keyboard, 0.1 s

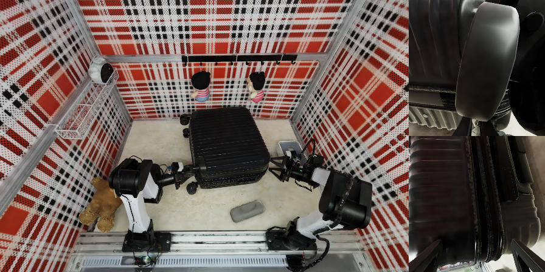R 323 747 428, -83 24 50, 23 97 -8, 85. L -70 775 400, 95 7 29, 29 0 -96, 8. Camera 878, -1 77 64, 100 1 0

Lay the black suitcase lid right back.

R> a2 r7 s1 j1 L> x8
